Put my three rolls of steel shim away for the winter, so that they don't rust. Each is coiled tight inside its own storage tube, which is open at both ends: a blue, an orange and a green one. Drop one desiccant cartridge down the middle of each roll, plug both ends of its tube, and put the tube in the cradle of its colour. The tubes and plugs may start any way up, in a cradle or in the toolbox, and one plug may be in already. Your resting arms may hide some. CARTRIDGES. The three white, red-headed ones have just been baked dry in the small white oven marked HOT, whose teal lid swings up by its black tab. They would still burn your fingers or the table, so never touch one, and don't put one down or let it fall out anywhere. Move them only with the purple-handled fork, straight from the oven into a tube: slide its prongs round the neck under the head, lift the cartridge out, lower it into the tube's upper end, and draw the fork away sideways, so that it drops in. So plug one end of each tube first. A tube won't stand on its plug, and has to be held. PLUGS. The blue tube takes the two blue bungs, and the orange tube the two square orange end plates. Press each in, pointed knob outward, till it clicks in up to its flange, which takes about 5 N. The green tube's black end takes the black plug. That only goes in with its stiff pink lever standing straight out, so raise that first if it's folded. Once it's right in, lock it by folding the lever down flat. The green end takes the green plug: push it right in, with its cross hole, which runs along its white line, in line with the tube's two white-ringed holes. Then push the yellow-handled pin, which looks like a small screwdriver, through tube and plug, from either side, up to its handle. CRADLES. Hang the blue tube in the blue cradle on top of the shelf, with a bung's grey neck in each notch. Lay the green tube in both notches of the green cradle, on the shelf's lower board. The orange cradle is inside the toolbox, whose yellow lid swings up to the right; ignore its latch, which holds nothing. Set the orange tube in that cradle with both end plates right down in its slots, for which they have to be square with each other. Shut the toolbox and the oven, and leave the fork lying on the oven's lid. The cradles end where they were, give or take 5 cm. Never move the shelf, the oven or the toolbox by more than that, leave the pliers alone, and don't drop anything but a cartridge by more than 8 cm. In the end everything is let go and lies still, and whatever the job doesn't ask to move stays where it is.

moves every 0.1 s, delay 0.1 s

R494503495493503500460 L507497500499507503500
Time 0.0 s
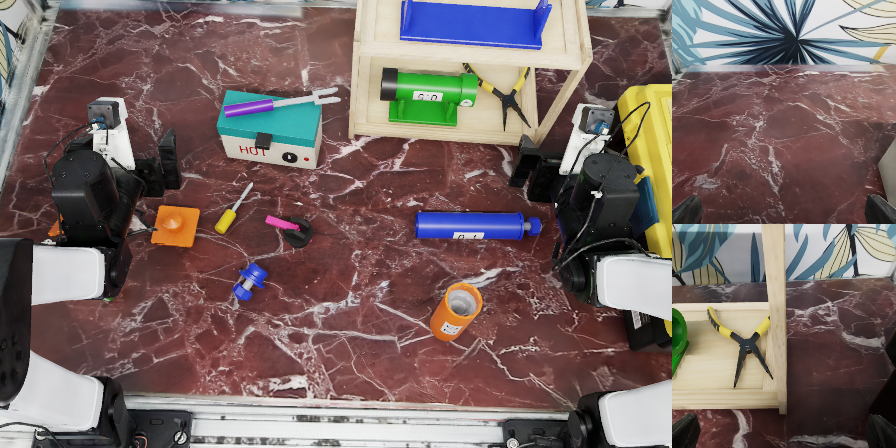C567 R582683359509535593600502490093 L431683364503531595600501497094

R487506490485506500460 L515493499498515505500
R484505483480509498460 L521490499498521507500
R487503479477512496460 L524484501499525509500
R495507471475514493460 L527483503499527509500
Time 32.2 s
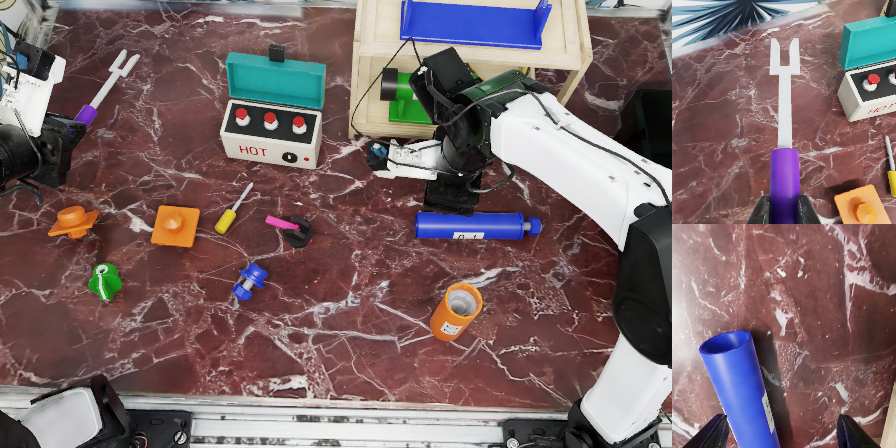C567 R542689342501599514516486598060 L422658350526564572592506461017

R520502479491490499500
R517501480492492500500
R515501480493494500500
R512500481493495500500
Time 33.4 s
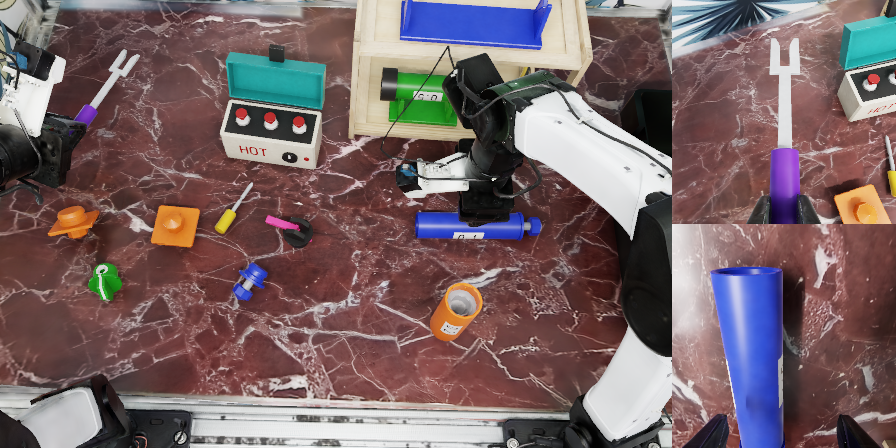C567 R551693339504600504502496600060 L422658350526564572592506461017

R503496484496500501500
R503497484496500501500
R502497487497500501500
R501498491
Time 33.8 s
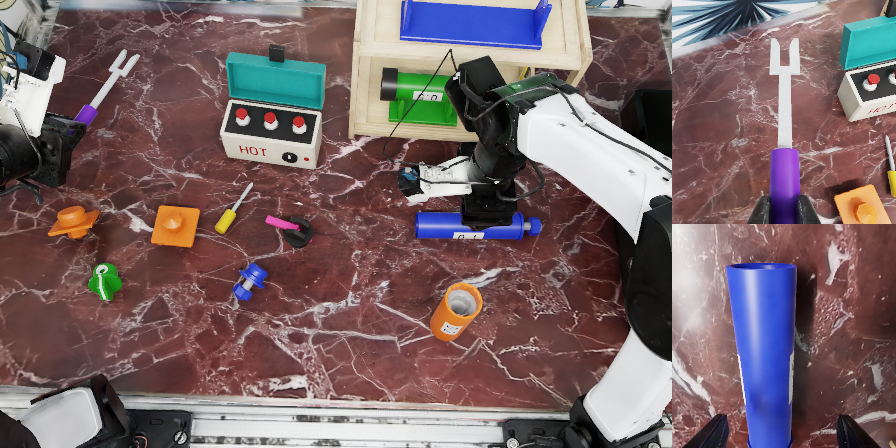C567 R552692336503600502502498600060 L422658350526564572592506462017

R501499495
R500500498
hold
hold
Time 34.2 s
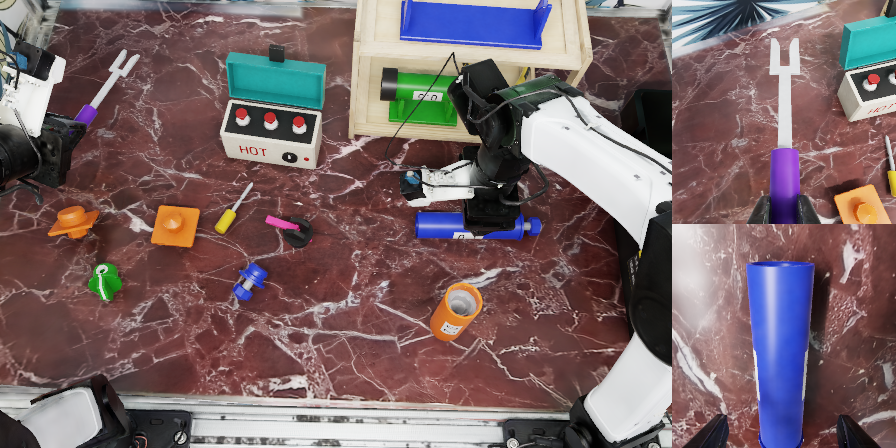C567 R552692334503600501502499600060 L422658350526564572592506462017

hold
R499511500
R498520499500500501500
R497525500
R494523504501501502500
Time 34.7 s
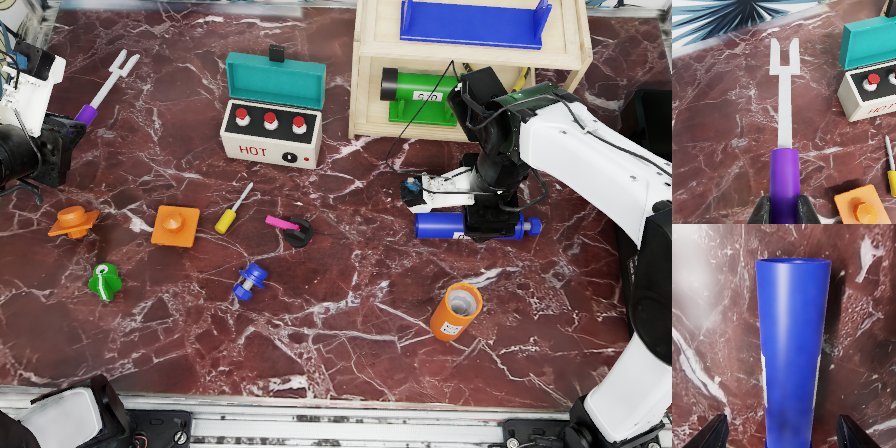C567 R553695332503600499502501600060 L422658350526564572592506462017

R493517507502501502500
R494518507
R496519506
R497519505
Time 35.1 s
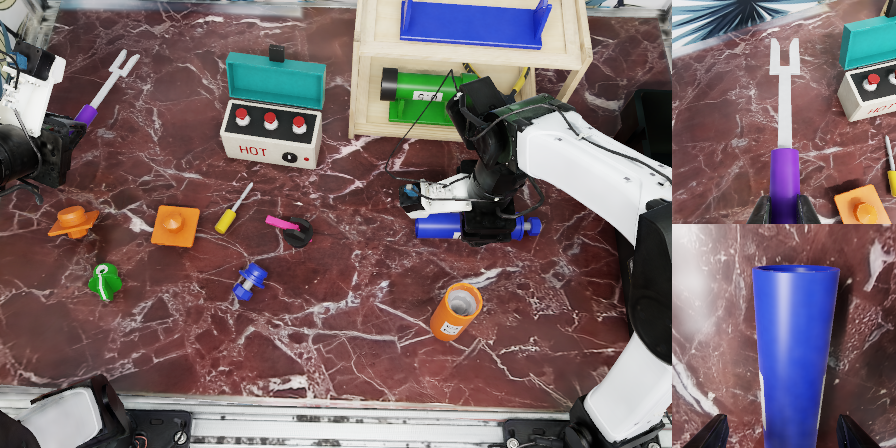C567 R552699333501600500502500600060 L422658350526564572592506462017

R497519504
R497516504
R497516504
R497517505
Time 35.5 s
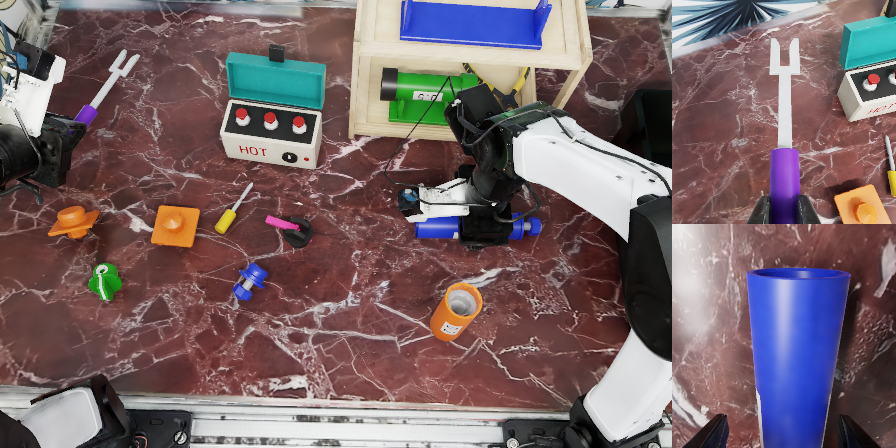C567 R552702333501600500502500600060 L422658350526564572592506462017

R497516504
R498513503
R498510503
R498509503
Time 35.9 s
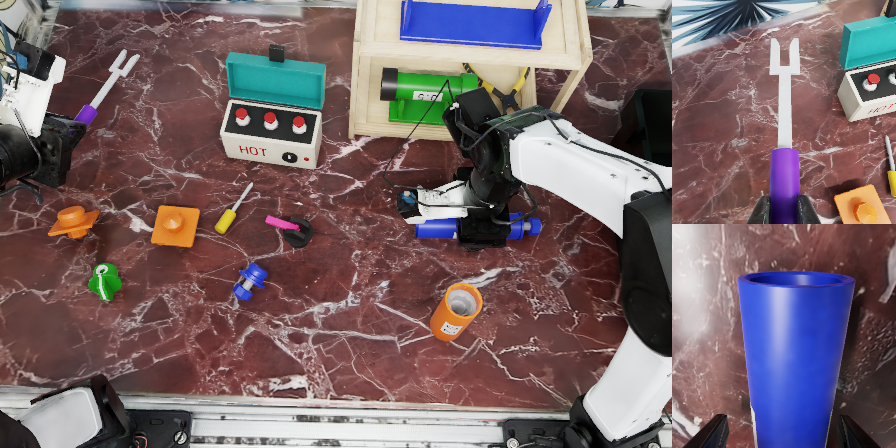C567 R552704333501600501502499600060 L422658350526564572592506462017

R498509503
R498509502
R499508502
R499504501500501500460
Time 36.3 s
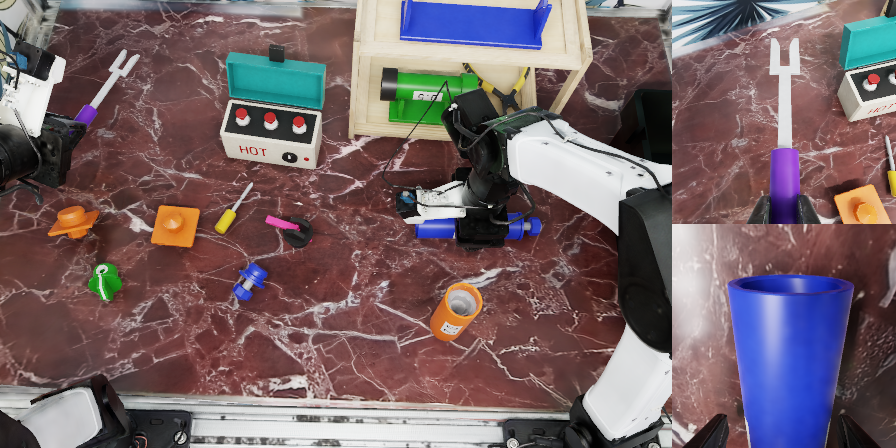C567 R552705334501600500502500600060 L422658350526564572592506462017

R499502501500501501460
R499500500500500501460
R500500499500500500462
R500500499500500500462
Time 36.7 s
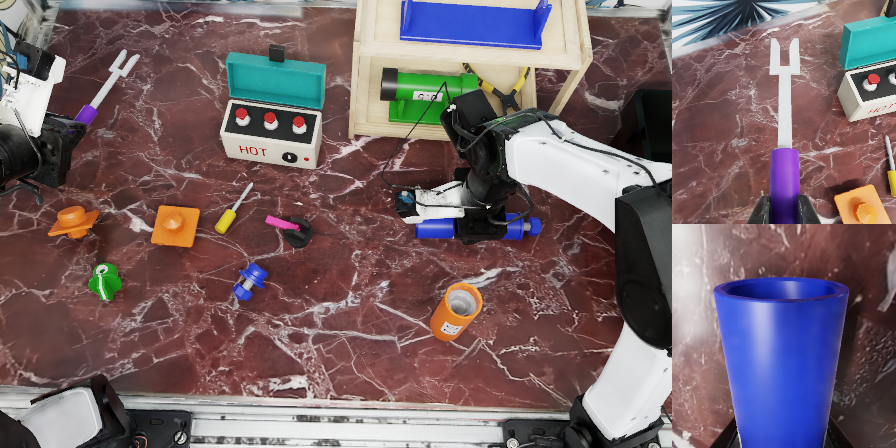C567 R551706334501600501503499600039 L422658350526564572592506462017

R500500499500500500462
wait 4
R500497499 L513508501497501499490
R500493499 L526516502494501498490
R500490499 L535523502491500497490
R500489499 L527518503493499498490
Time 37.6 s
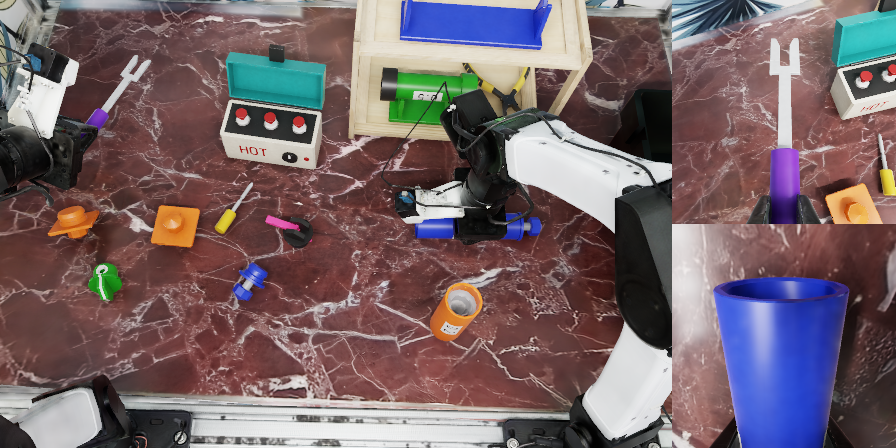C567 R551706334501600501503499600039 L427661349528567569591503460017

R500483499 L524516502494497498490
R500477500 L526514500496496499490
R500471501 L535517498496497498490
R499472504 L524510500498497499490
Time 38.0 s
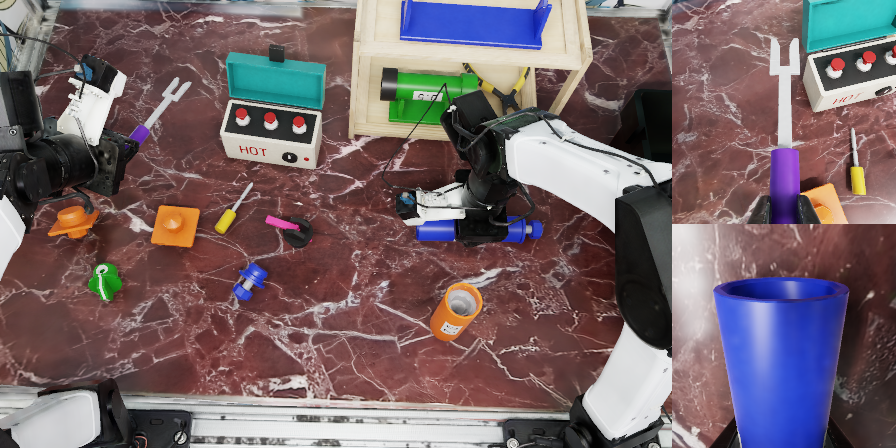C567 R552705333502600498503502600039 L438668348530573561591497458017

R494467508504501505490 L522504498502496498490
R490464509505501507490 L526500496505495498490
R486461511506502509490 L534502491505496498490
R488466511506501508490 L526497495505497498490
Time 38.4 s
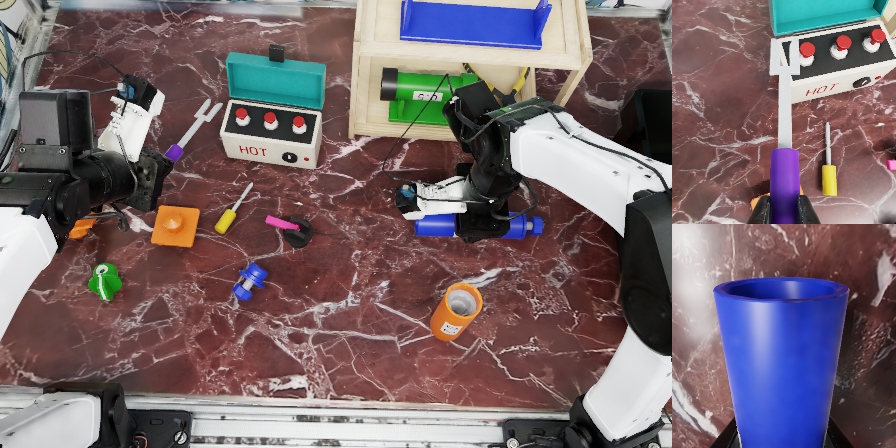C567 R550700333498600498504502600039 L448673344532575558591494458017

R485469512507502510490 L520494493508495498490
R481471512507502513490 L520495488511494498490
R476470516508503516490 L526496479512495498490
R480472517508503513490 L518492488511496498490
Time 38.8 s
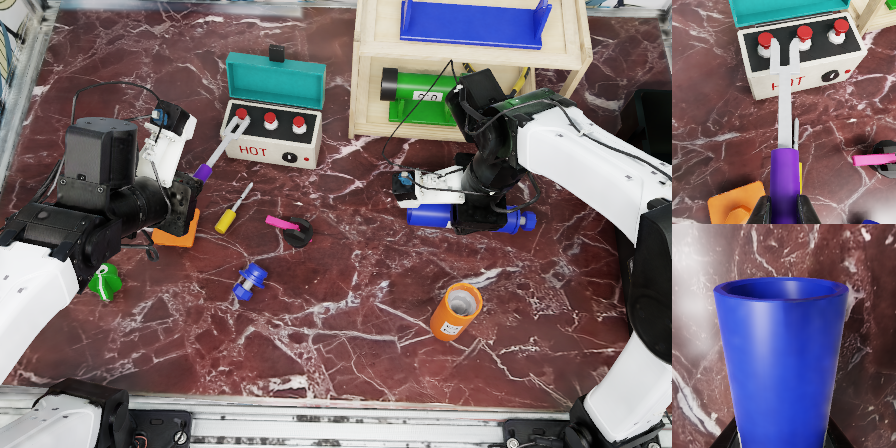C567 R546696334490599501506500600039 L457676337533573561590495458017

R474468522510504517490 L509493494512493500490
R469464525512505521490 L504499495513492502490
R463460529514505526490 L503503497511493502490
R460457531515506529490 L501499504509494501490
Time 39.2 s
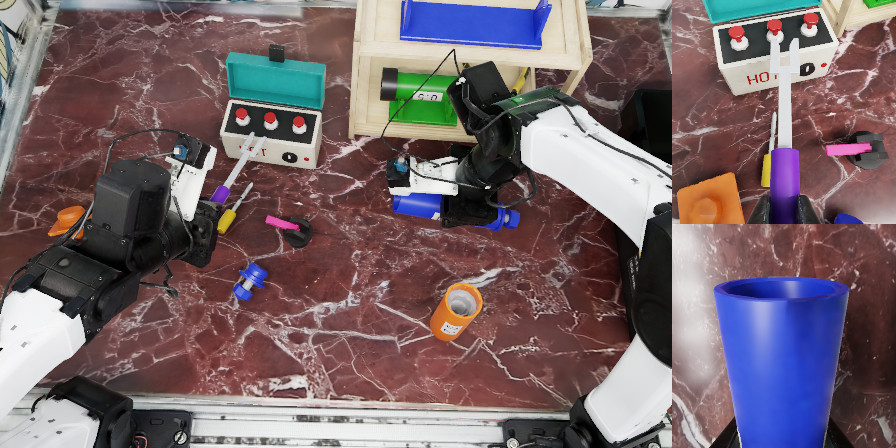C567 R540693337477597505510498599039 L462678330532568566591498458017

R460458531514505530490 L497494514508494499490
R460460529512505530490 L498495515507495499490
R461462527511505531490 L499500513505496499490
R462462527511505531490 L500501512505497499490
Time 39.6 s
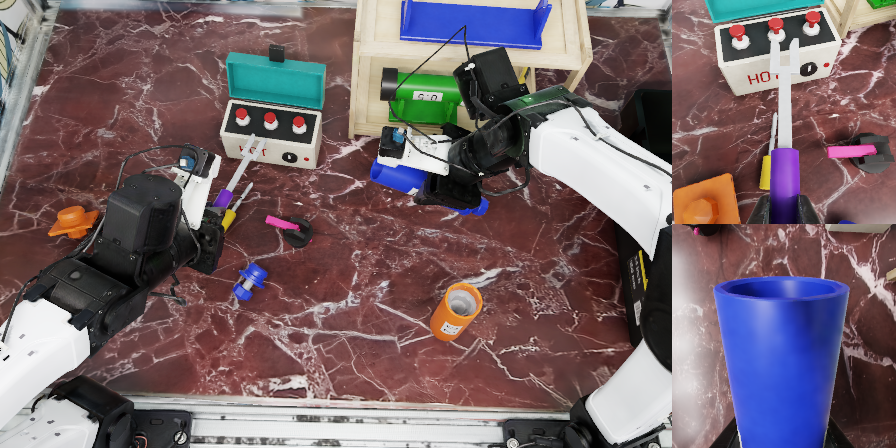C567 R531687343455588514518493598039 L462680331529566569592501461017

R464461527511504532490 L500501512505498499490
R464458528512503533490 L501500512505498499490
R465457528513502533490 L501499513505498499490
R467457527512502532490 L501500513505498499490
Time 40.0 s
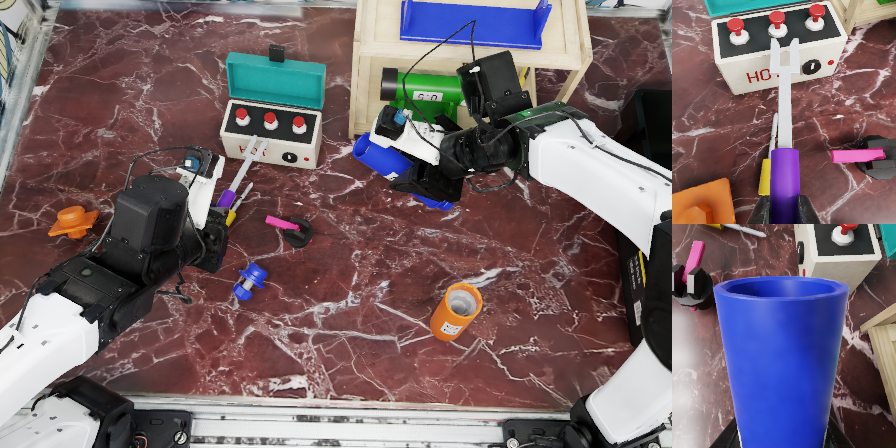C567 R522684347435573520525496597039 L463683332529566569592501461017

R470459524512501530490 L500500513505498499490
R474462523511500528490 L500500512505498499490
R477466520510499525490 L500500512505498499490
R480470518510498523490 L500500512505498499490
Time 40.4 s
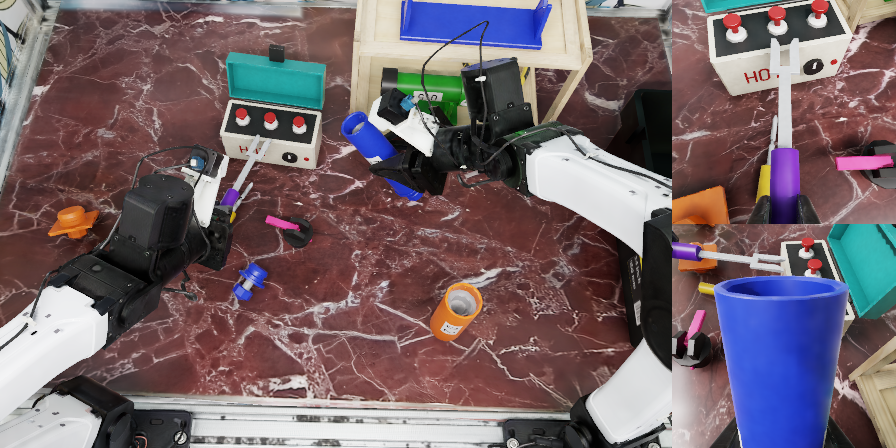C567 R516679351421555526529498596039 L464685334529566569592500461017

R483471515509498521490 L499498511504498499490
R485471513510497519490 L499495509504499499490
R486470512510497518490 L499493508505499499490
R487471511510497518490 L499493507505499499490
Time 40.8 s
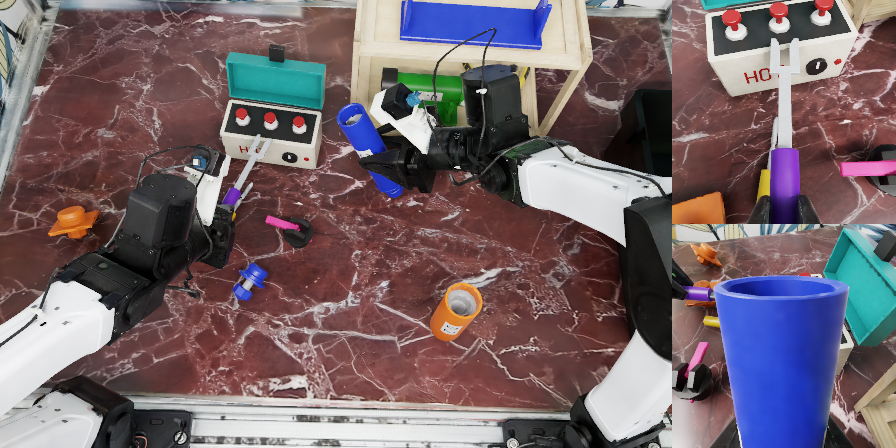C567 R512678353413542526529502596039 L464687335528566570593500462017

R487472509510496517490 L500493506504499499490
R488473507510496517490 L499494505503499500490
R488473505510495517490 L499495505
R488473503510495517490 L499496504
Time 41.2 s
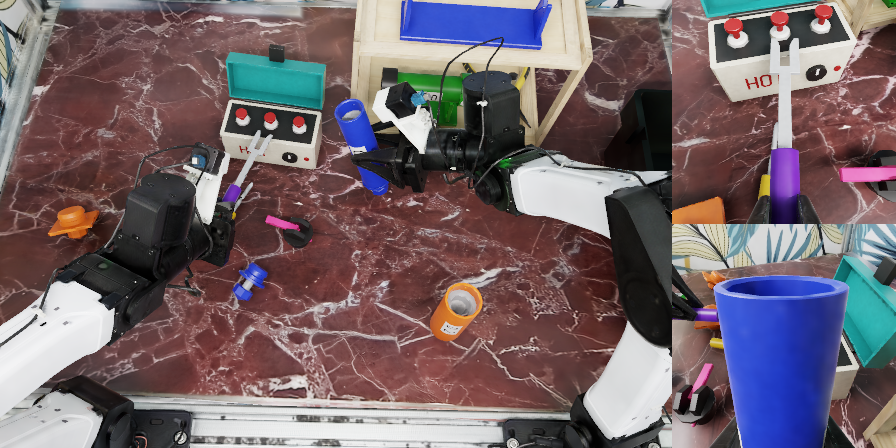C567 R509677353408530524527505596039 L464686336529564571593500462017

R488473502510495516490 L499497503
R489472500511494516490 L499498502
R490471499511494516490 L500498501
R491472497512494516490 L500499501
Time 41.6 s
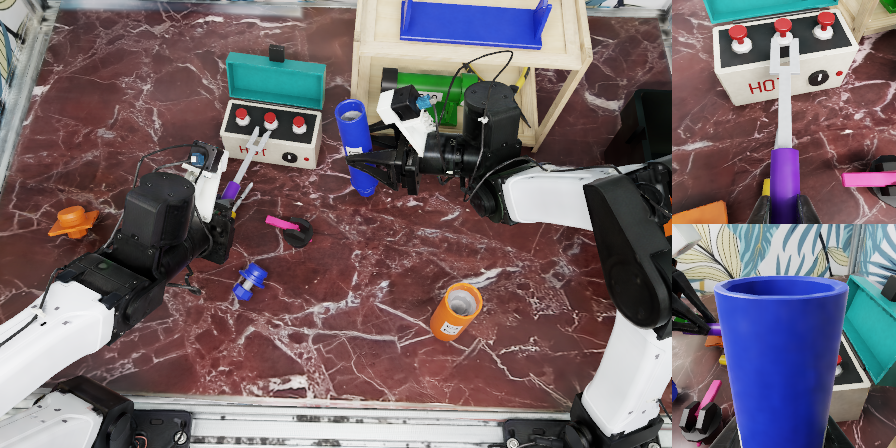C567 R507676353404518521523508597039 L464686337528563572593501463017

R492474498511495513490
R493474497511495512490
R492474496511495512490
R493477496511496510490
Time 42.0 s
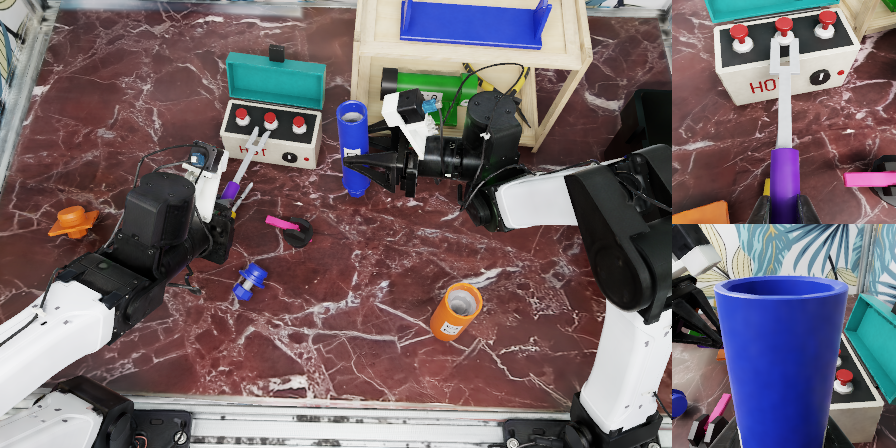C567 R506675351402509517518508598039 L464686337528564572593501463017

R494480497510497508490
R495480499510498506490
R495481501510499505490
R495484502509500504490
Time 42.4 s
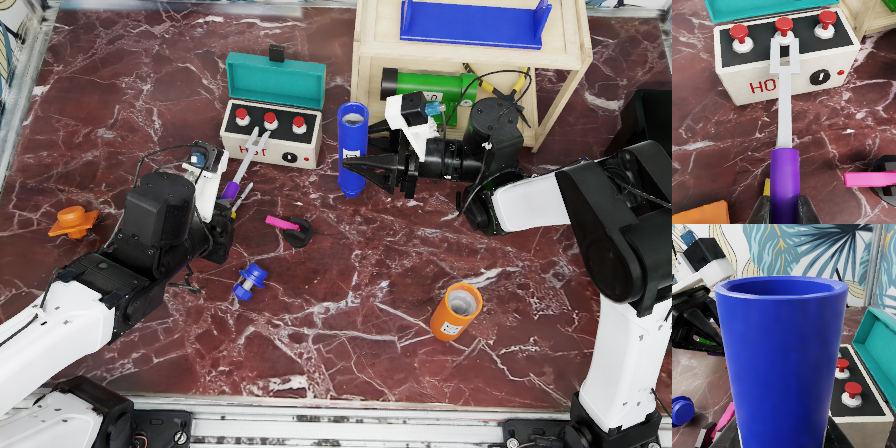C567 R505673350401504514515507599039 L464686337528564572593501463017

R495485502508500504490
R496487503507500503490
R498489504506501502490
R499491505504501502490
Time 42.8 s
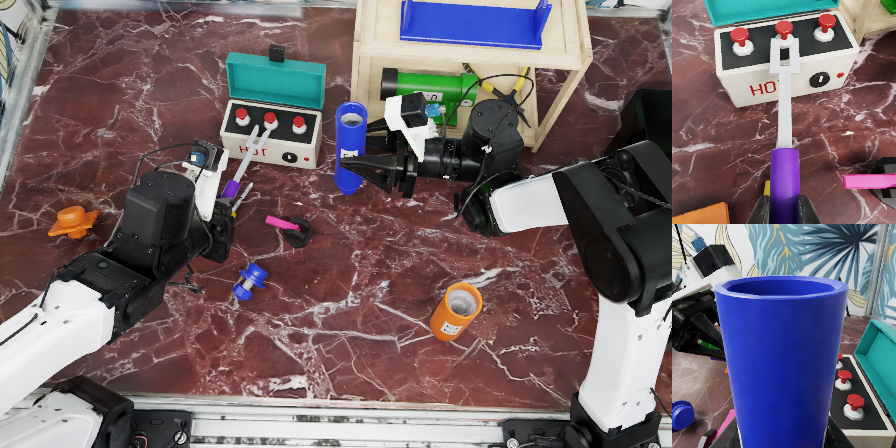C567 R504671349401501513513503599039 L464685337528563572593501463017

R499494504503501501490
R499496503
hold
hold
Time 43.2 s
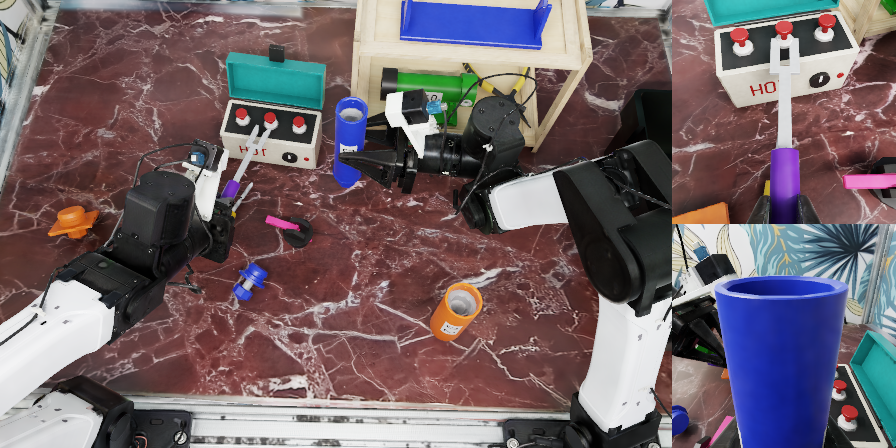C567 R504669350401499513513499599039 L464685337528563572593501463017

hold
L501503502
L501506504501500499490
L502506505
L502504506
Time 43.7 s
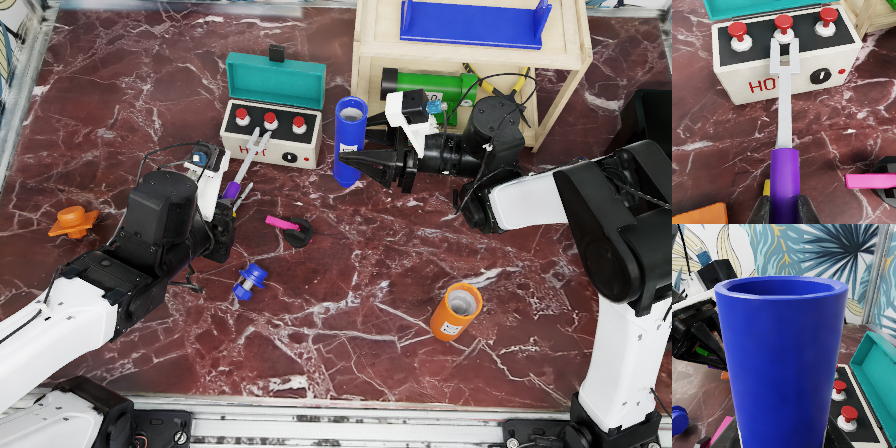C567 R504669350401499513513499599039 L464687338528564572593501463017

L502505505
L502505504
L502507504
L502507505
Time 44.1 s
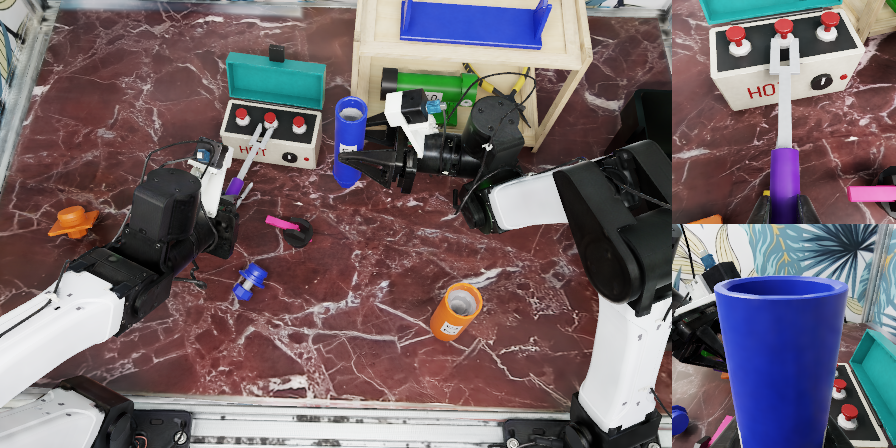C567 R504669350401500514514500599039 L465688339528563572593501463017

L501506504
L500504502
hold
hold
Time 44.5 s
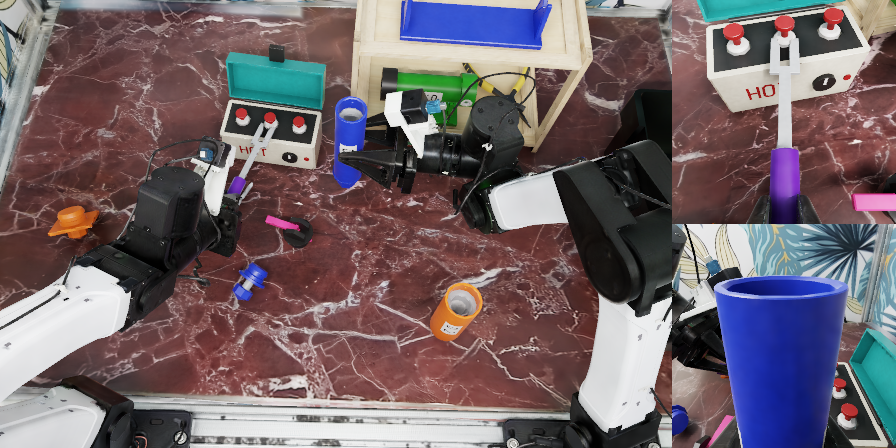C567 R504669350401500514514500599039 L465689341528563572593501463017

L500502499
L500503498
L500503498
L500504497
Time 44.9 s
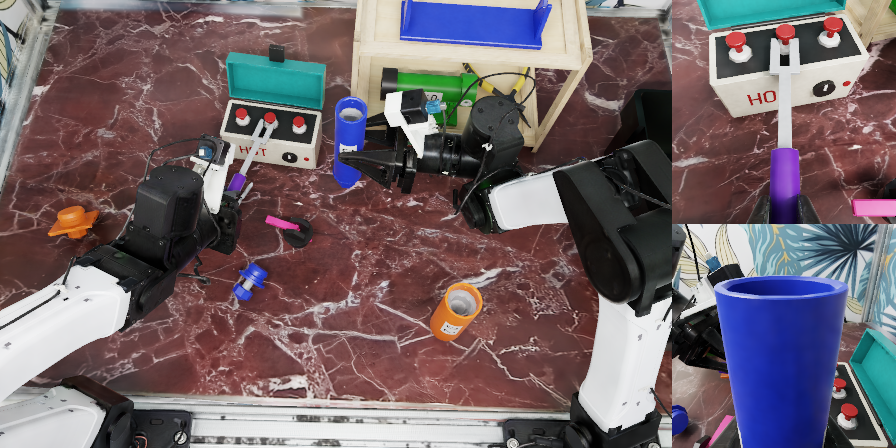C567 R504669350401500514514500599039 L465688341528562573593501464017

L499504497
L499503498
L500502499
hold
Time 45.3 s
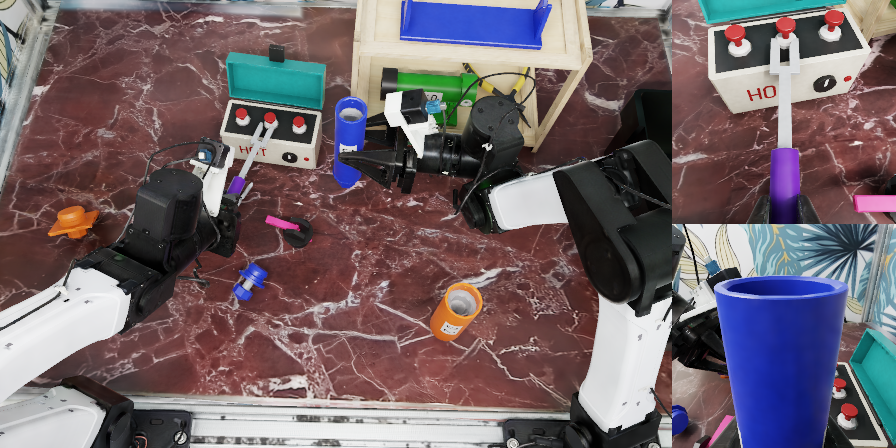C567 R504669350401500514514500599039 L465689341528562573593501464017

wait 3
L501501501
L502501503
L503501505
L503499507
L504496509500499500490
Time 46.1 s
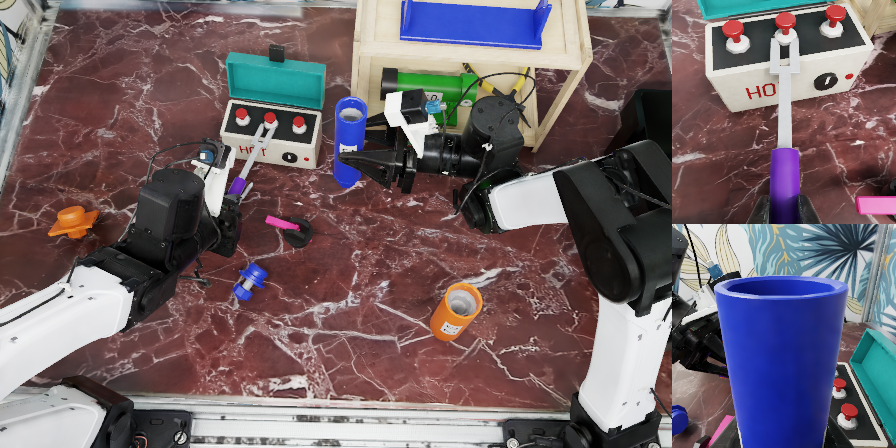C567 R504669350401500514514500599039 L465690341528563573593501464017

L504495510
L504495508
L503497505
L502498502
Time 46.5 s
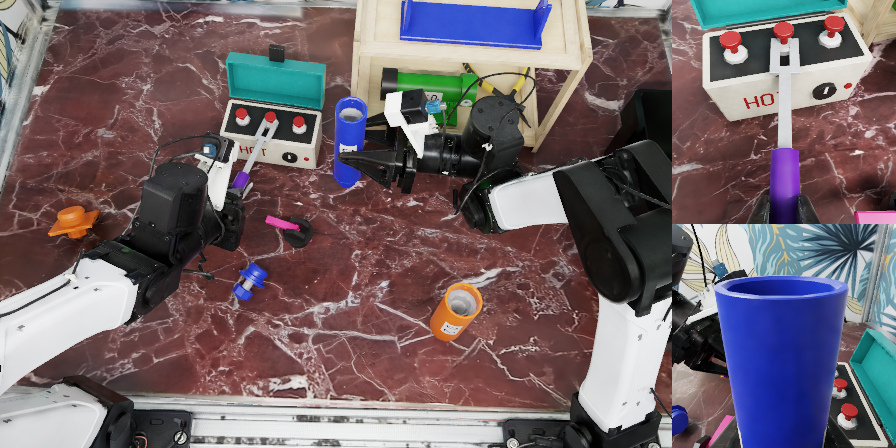C567 R504669350401500514514500599039 L466690343528562573593501463017

L500498502
L500498502
L500498502
L500498502
L499498502
hold
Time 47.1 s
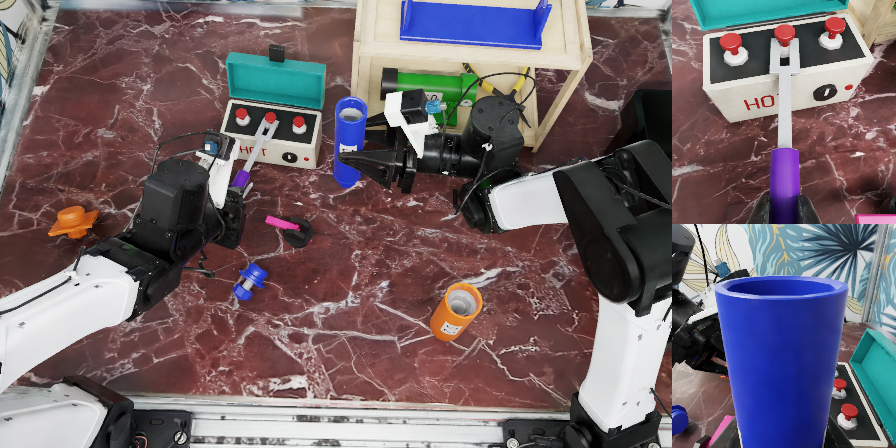C567 R504669350401500514514500599039 L466690344528563573593501464017

hold
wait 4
L502499504
L503499507
L503498507
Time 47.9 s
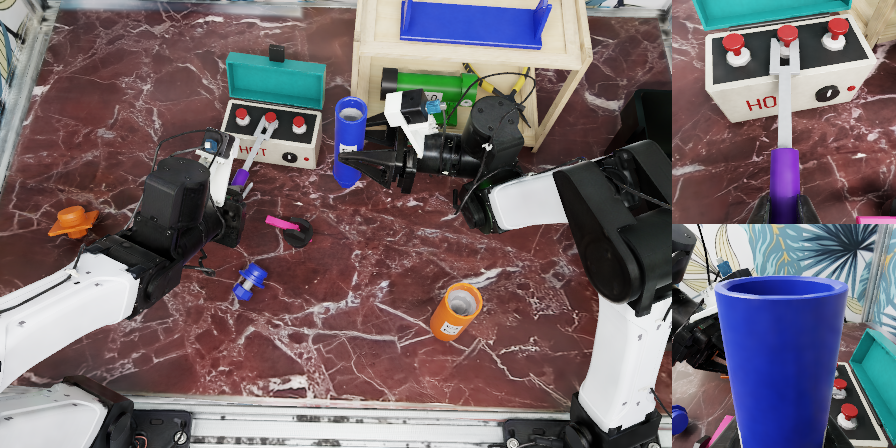C567 R504669350401500514514500599039 L466689344527563573593501464017

L503499507
L503499507
L503499507
L504499508
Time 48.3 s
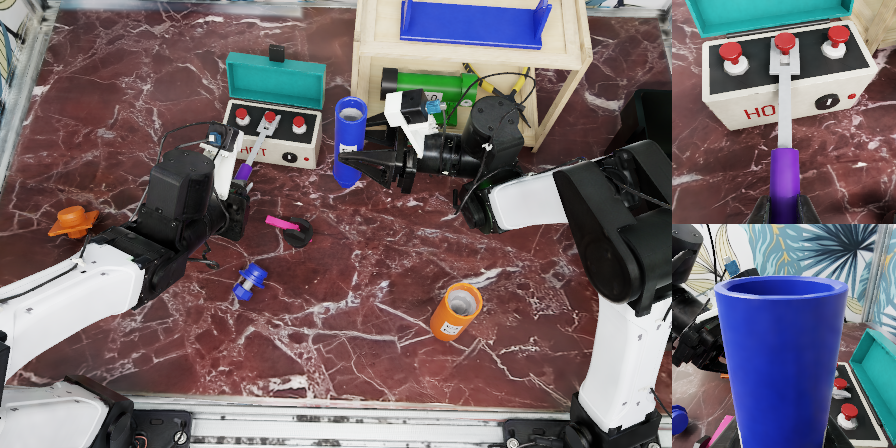C567 R504669350401500514514500599039 L467689346527564572593501464017

L504499508
L503499507
L502499504
L501499502
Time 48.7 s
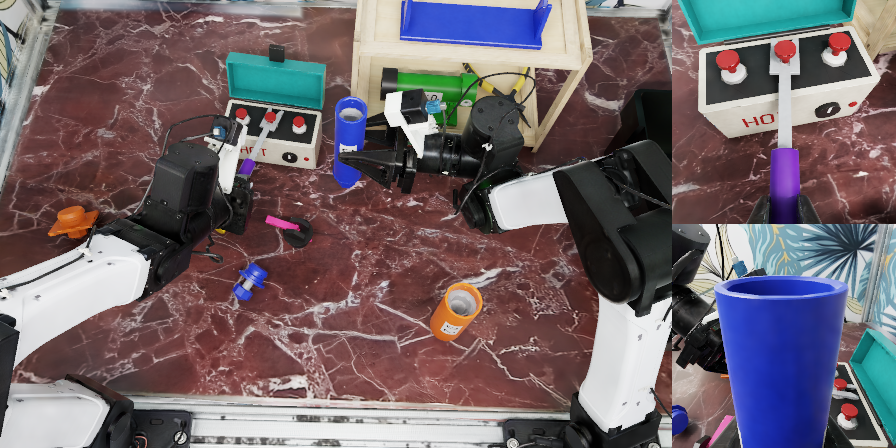C567 R504669350401500514514500599039 L468689348527564572593501464017

L501499501
L501499501
L501499501
L501499501
L501499501
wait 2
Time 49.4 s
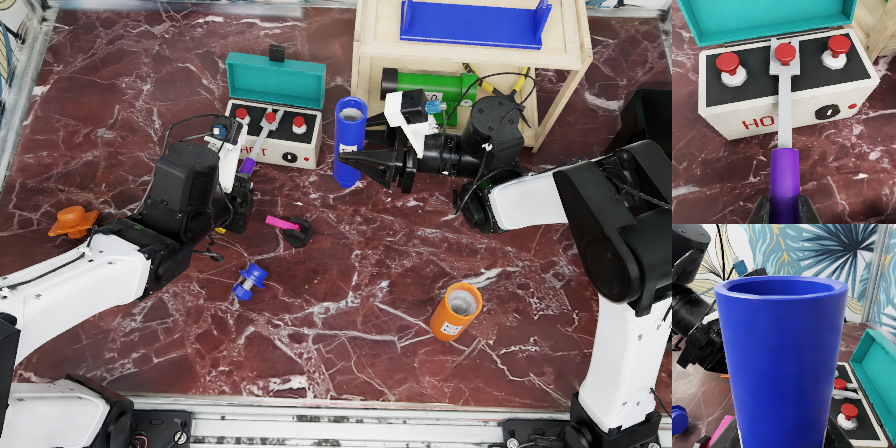C567 R504669350401500514514500599039 L468689349527563573593501464017

hold
hold
hold
L500502499
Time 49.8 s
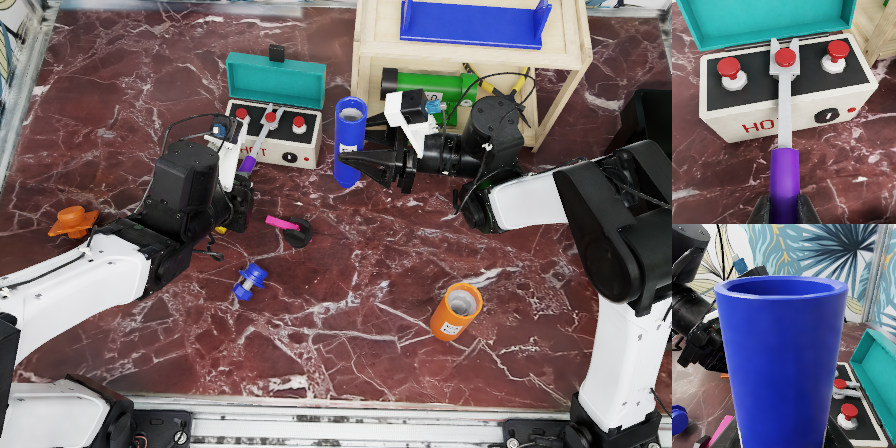C567 R504669350401500514514500599039 L469689349527563573593501464017

L500499499
L500496499
L500493499
L500490499
L500481499
L501472500
L501465500
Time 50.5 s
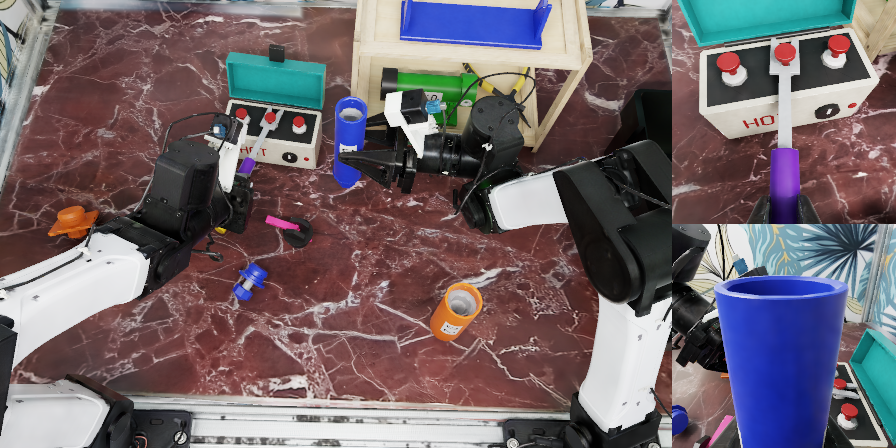C567 R504669350401500514514500599039 L468688348527564572593501464017

L500466499
L500469497
L500471496
L500471496
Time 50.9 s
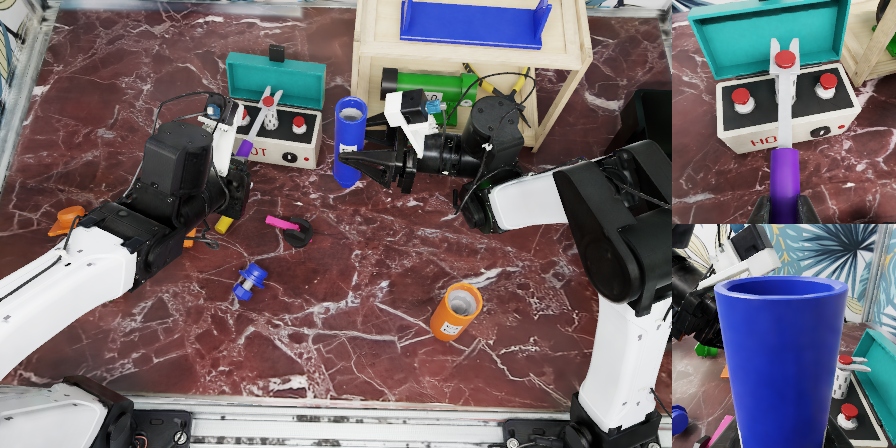C567 R504669350401500514514500599039 L469678349527562573593501464017

L500470495
L501462494
L501454493
L503448492
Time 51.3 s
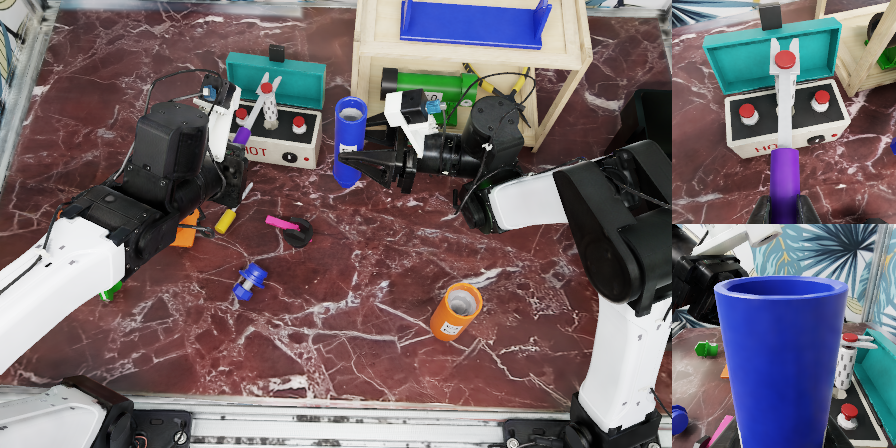C567 R504669350401500514514500599039 L469669350527562573593501464017

L503447490
L505452485
L505456482497499502490
L508458479497499502490
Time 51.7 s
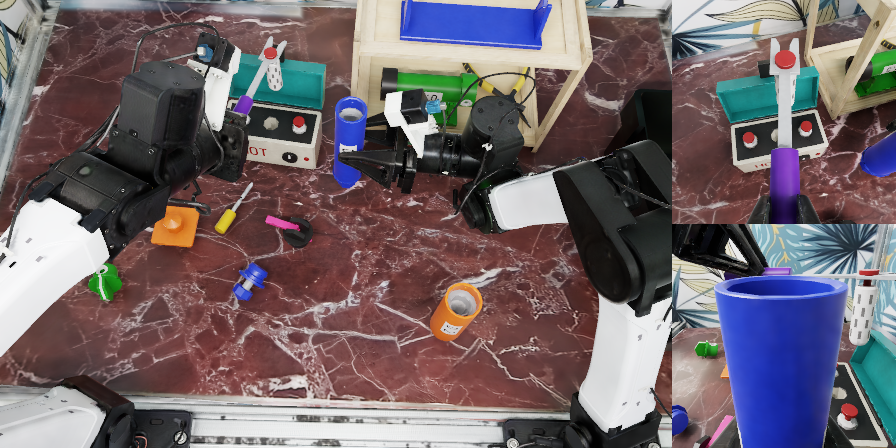C567 R504669350401500514514500599039 L472652349529561574593501463017

L509458478497499502490
L513461476498498501490
L515466475497497502490
L519476473496497502490
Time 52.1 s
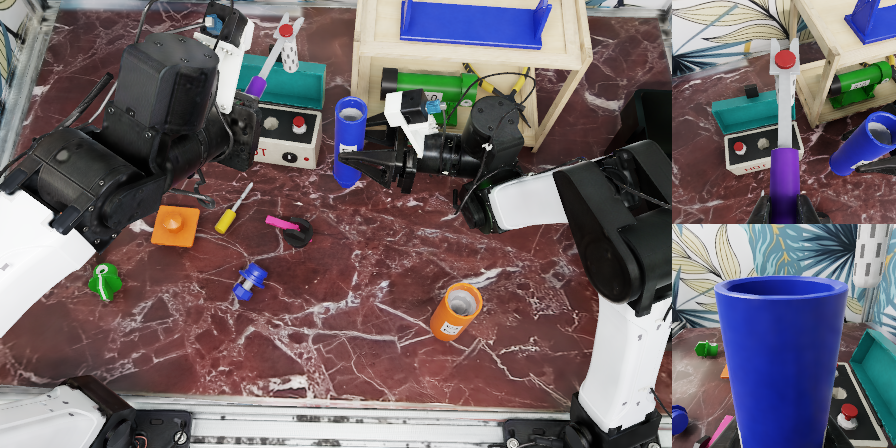C567 R504669350401500514514500599039 L479636344531559574592500461017

L520483473496496503490
L509492480496495503490
L508495481497494503490
L508495483498494503490
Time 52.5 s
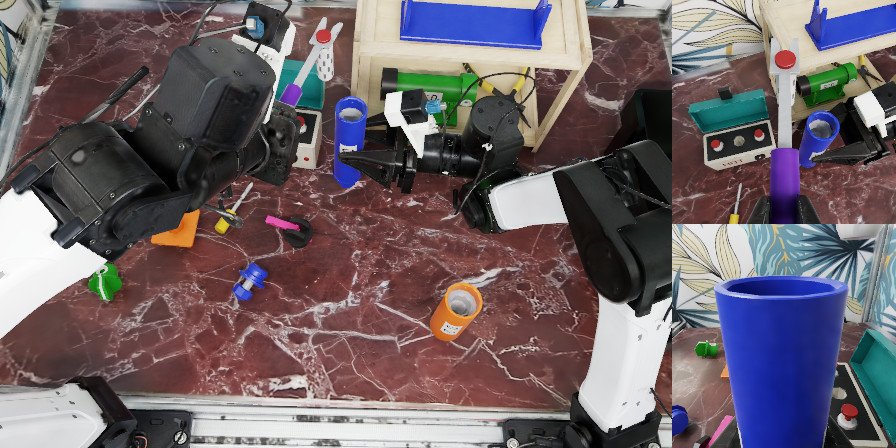C567 R504669350401500514514500599039 L488630336532561573591500459017

L511493482499495502490
L506494488500496501490
L501496491500495501490
L500497492500495502490
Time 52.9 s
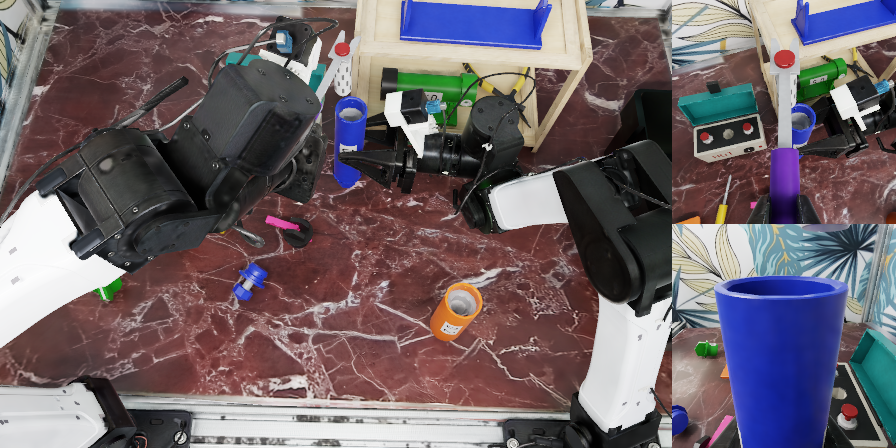C567 R504669350401500514514500599039 L493630331531562572592501461017

L504497490500497502490
L503497491500497501490
L500497493500497501490
L500496494501497501490
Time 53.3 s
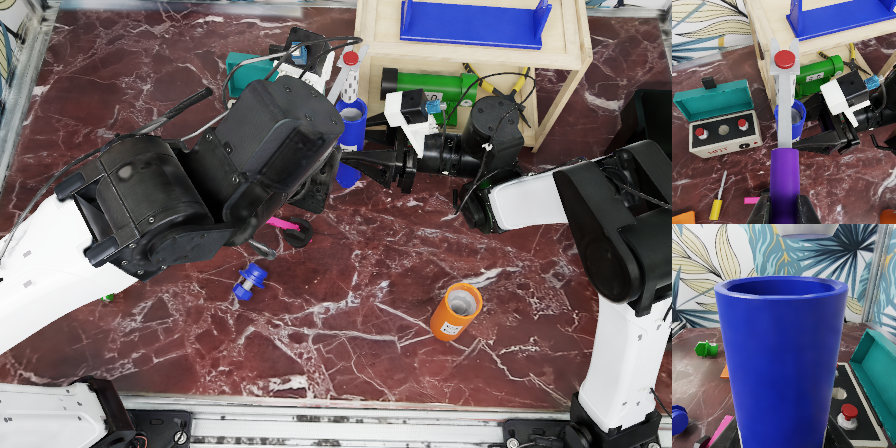C567 R504669350401500514514500599039 L496630328530563572592501461017

L501495494501497501490
L501496494501497501490
L499496495501497501490
L496496497501497502490
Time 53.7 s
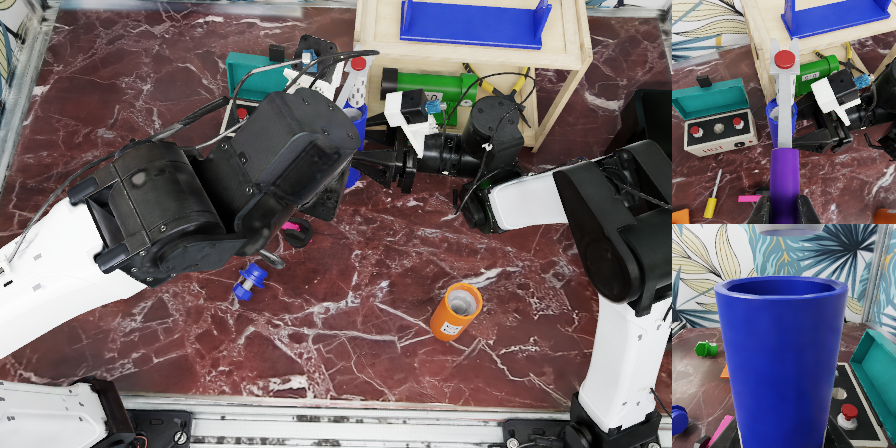C567 R504669350401500514514500599039 L498630327530562572592500462017

L494496498501497502490
L494496499
L494496499
L495496498
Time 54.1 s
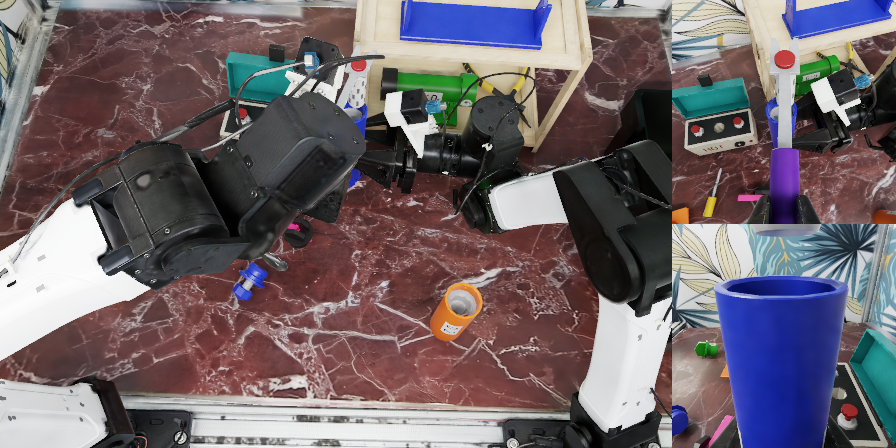C567 R504669350401500514514500599039 L498630326529562573593501463017

L496496498
L497498499
L498500500
hold
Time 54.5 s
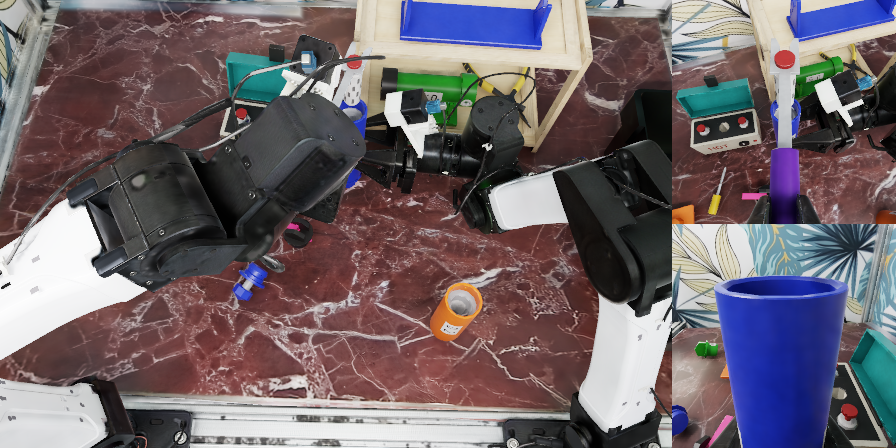C567 R504669350401500514514500599039 L497629326527562574593502464017

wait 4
L501502500
L502504501
L502507501
L503509501500501500490
L503513501
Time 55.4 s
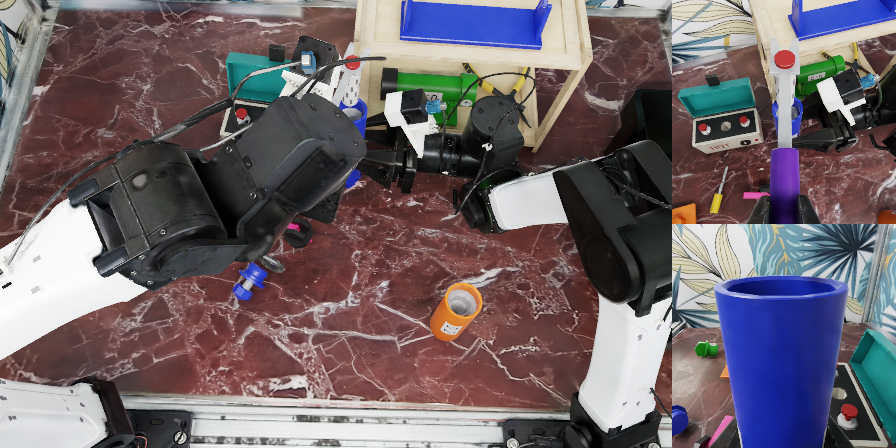C567 R504669350401500514514500599039 L497629326526562574593503464017

L502515501
L501515501
L501513501
L500510500
